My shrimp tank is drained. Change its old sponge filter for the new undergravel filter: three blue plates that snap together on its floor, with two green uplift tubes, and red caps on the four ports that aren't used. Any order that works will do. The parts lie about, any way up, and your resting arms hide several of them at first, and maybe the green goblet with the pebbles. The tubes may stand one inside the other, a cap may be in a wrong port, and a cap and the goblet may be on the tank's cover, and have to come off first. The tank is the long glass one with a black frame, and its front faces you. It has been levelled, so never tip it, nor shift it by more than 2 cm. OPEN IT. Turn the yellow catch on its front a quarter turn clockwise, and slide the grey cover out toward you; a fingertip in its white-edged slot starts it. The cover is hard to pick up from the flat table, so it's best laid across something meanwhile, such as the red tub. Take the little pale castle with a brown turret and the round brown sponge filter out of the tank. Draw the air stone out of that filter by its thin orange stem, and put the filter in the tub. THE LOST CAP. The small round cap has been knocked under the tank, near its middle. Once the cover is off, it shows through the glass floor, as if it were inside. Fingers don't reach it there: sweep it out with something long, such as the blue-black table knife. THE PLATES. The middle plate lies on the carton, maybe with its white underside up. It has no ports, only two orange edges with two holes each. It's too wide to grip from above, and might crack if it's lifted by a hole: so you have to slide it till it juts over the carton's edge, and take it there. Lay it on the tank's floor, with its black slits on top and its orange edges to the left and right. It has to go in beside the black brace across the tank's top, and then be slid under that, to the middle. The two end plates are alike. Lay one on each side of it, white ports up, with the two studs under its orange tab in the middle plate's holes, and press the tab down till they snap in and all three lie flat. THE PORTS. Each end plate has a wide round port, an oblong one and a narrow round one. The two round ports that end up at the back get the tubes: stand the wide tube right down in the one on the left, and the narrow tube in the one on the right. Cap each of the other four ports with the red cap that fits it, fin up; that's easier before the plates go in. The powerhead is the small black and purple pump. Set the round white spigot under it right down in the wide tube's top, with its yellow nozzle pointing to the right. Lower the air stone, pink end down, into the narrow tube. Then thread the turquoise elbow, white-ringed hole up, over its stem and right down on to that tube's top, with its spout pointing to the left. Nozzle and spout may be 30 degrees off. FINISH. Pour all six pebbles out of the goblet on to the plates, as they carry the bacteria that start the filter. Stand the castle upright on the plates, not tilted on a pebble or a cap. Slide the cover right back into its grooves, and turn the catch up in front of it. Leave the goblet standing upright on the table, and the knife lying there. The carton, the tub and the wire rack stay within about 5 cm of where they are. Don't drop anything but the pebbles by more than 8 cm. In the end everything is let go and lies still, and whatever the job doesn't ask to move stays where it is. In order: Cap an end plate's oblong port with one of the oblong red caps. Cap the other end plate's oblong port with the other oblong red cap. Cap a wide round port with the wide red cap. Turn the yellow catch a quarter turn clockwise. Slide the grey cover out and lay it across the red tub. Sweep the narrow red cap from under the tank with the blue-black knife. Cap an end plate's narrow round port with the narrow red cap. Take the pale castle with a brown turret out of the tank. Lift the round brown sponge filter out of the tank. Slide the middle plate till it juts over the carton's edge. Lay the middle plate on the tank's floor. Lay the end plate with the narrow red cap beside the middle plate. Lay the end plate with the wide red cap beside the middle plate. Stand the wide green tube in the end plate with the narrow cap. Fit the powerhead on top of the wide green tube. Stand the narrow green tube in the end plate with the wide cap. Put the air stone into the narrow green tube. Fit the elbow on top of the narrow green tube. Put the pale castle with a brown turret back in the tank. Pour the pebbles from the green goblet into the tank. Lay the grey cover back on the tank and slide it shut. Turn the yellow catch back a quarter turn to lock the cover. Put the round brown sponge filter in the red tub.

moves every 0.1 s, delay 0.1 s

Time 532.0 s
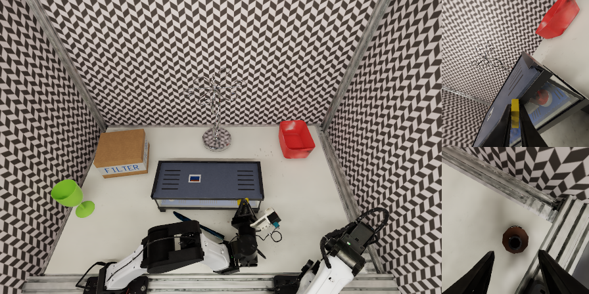C550 R602707309543586527552502414068 L520689347498499600556583502010

L495495500500499445500
L494496500500499445500
L494497500500499446500
L493497500499499446500
L494498500499499456500
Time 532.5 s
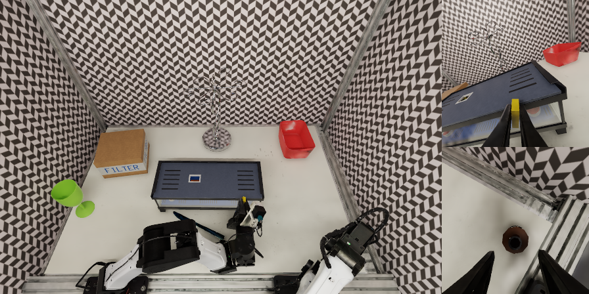C550 R602707309543586527552502414068 L518687347499501600595532501010

L495499500499499465500
L497499500500499479500
L498499500500499488500
L499499500500499495500
L499499500500499496500
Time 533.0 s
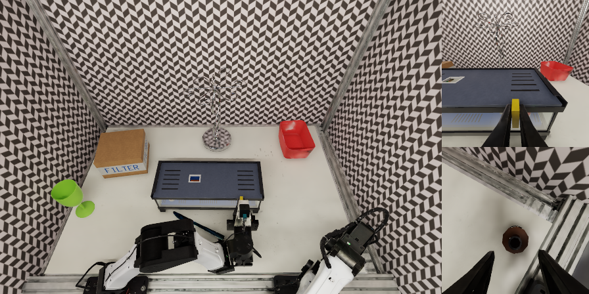C550 R602707309543586527552502414068 L516687347499501600600499501010

L499499500500498496500
R505507504500500499500 L499499500500498496521
R509513508501500498500 L499499500500499496521
R510518509 L500501500500499499513
R511517508 L501504500499500504500
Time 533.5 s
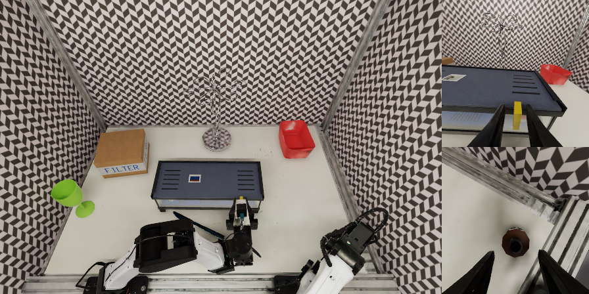C550 R603710309542586527552502414068 L515686347498501600600491502030

R511512507 L500505490499499506500
R510509506501500498500 L498505482499499506500
R507509505 L497503478499499505500
R505506504 L498503480499500505500
R504504503 L497503483499500505500
